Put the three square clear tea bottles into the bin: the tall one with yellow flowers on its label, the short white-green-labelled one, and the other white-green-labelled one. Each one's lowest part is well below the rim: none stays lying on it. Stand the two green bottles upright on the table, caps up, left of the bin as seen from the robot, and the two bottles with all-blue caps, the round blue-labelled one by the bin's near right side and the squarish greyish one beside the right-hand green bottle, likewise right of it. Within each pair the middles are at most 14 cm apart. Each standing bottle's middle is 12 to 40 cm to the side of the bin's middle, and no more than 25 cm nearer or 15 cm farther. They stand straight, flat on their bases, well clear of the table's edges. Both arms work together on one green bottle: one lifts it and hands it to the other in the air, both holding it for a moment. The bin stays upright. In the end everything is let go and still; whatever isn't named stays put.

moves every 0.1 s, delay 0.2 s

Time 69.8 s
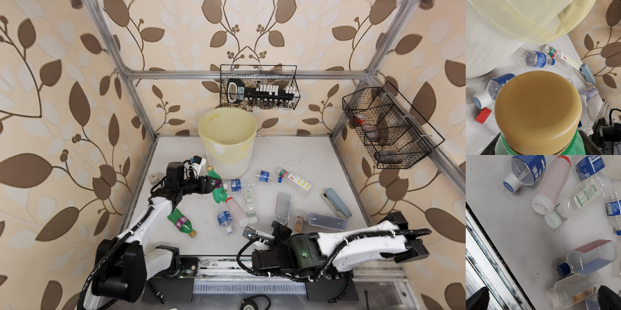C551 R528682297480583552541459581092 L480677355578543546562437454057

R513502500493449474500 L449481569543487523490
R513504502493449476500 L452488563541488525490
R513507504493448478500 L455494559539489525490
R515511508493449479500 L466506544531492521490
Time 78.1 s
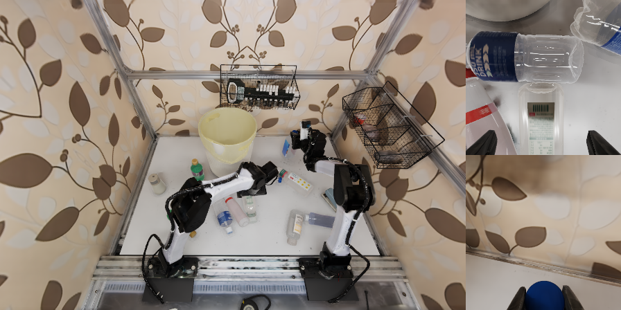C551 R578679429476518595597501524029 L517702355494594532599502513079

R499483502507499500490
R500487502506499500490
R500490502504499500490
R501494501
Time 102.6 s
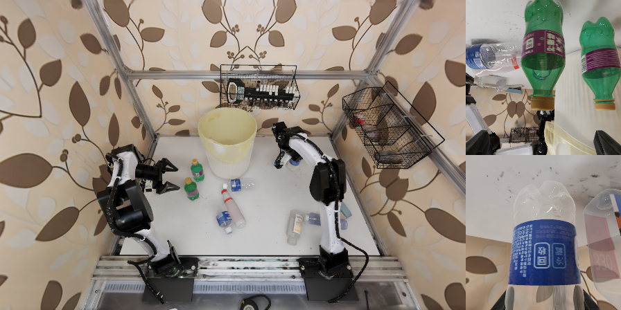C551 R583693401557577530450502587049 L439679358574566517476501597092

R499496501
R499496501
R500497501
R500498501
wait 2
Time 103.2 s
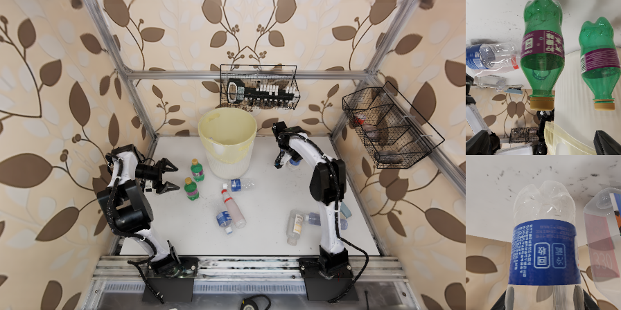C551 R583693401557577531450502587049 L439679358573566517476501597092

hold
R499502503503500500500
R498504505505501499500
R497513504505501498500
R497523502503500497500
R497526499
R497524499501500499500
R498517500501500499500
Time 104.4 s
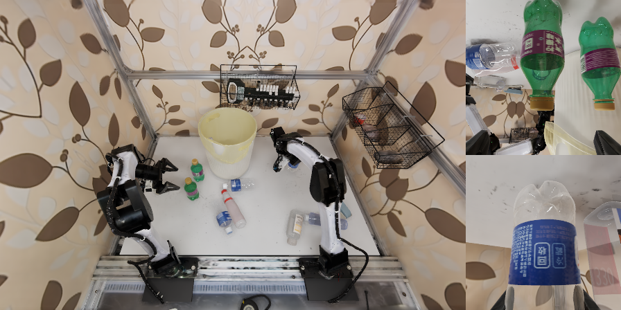C551 R582700401558575533450501587049 L439679358573566517476501597092

R499506499
R499506499
R499506498
R500505499499500499540
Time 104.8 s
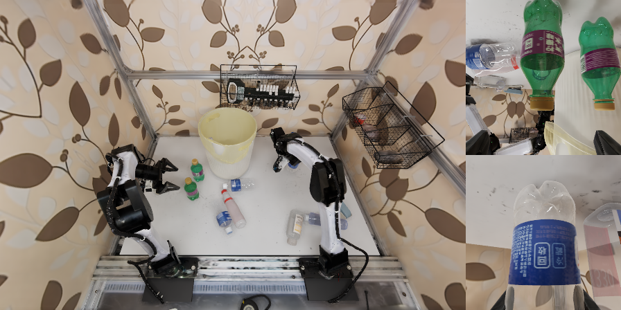C551 R582700401558574533450501587049 L439679358573566517476501597092

R500504499499501500540
R498493492497501499527
R496485484494502499506
R489465481494502499500
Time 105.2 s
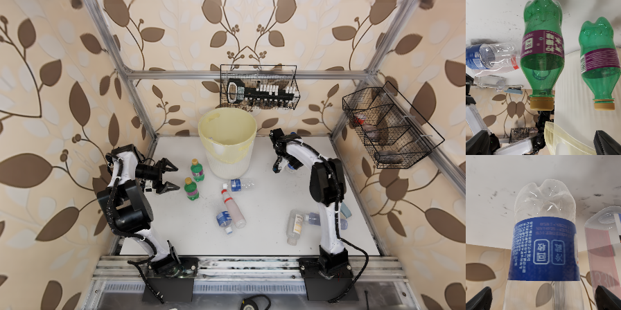C551 R582701401559574533450501587089 L439679358573566517476501597092

R483447480495501500500
R484443482497501501500
R487448482497501501500
R494467485496501501500
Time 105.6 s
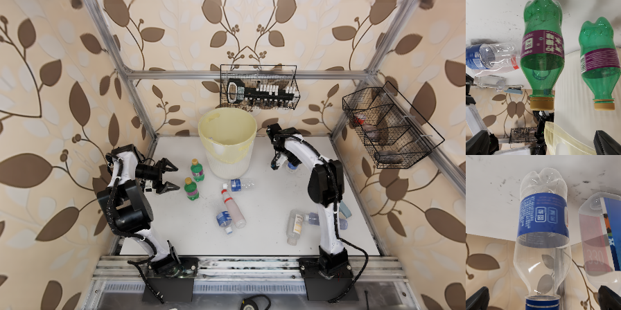C551 R577689399558574534450499587093 L439679358573566517476501597092

R496481491497501501500
R499501493494501500500
R499510495493500499500
R499516497493500499500
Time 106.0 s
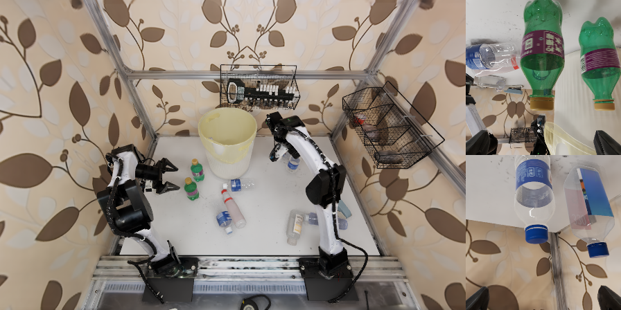C551 R574672397556574538451492587093 L439679358573566517476501597092

R498518498493500499500
R498518499493500499500
R498518499493500499500
R498515500495500500500
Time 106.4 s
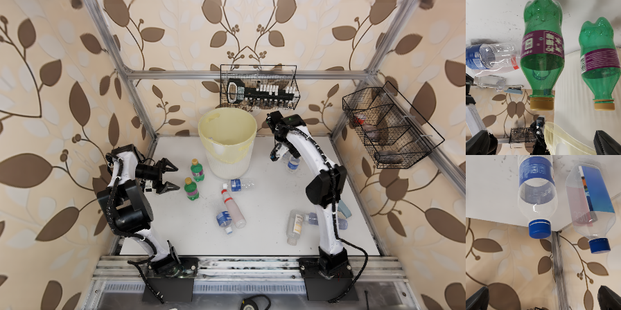C551 R574671396556574537451493587093 L439679358573566517476501597092

R498508499497499501500
hold
hold
hold
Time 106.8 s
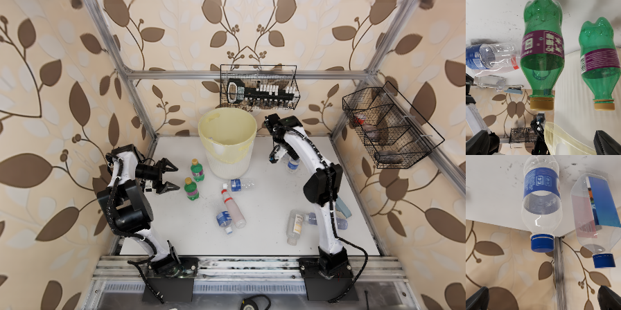C551 R574676396557575533451498587093 L439679358573566517476501597092

hold
hold
R501497500
R501496501
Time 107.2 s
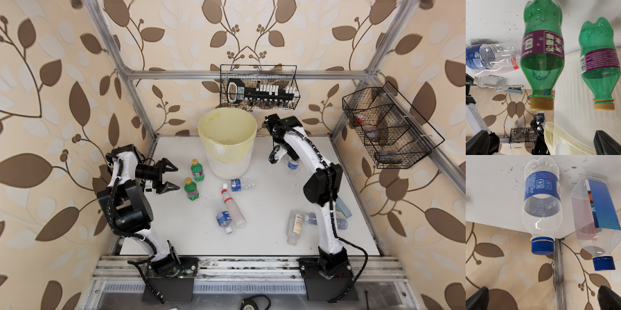C551 R573676396556576533451499587093 L439679358573566517476501597092

R501495501
R500495501
R501495500
R501496500
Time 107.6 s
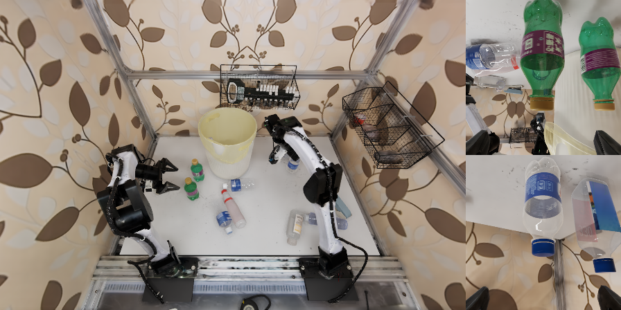C551 R573677396556576532451499587093 L439679358573566517476501597092

R501496500
R501498500
hold
hold
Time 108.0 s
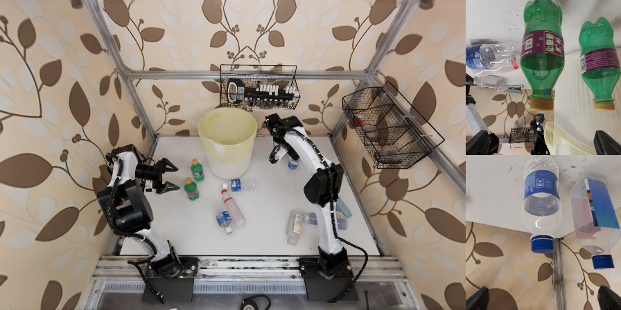C551 R573675396556576534451498587093 L439679358573566517476501597092

hold
hold
hold
hold
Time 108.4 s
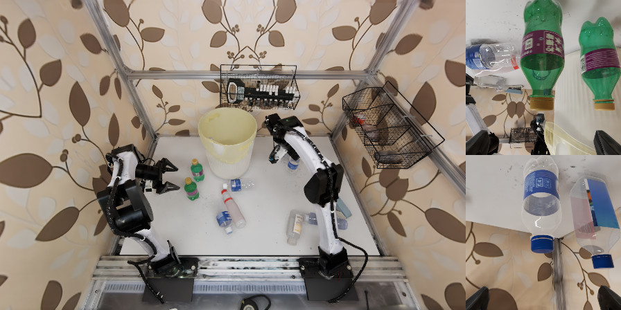C551 R573675396556576534451498587093 L439679358573566517476501597092

hold
hold
hold
hold
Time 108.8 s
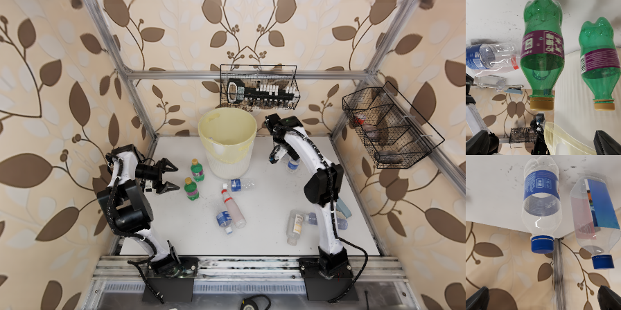C551 R573676396556576534451498587093 L439679358573566517476501597092

hold
hold
hold
hold
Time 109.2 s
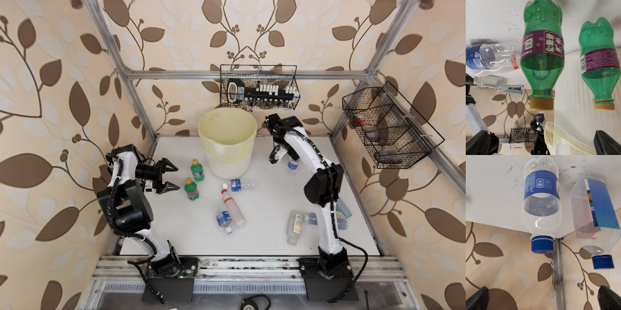C551 R573676396556576534451498587093 L439679358573566517476501597092

done
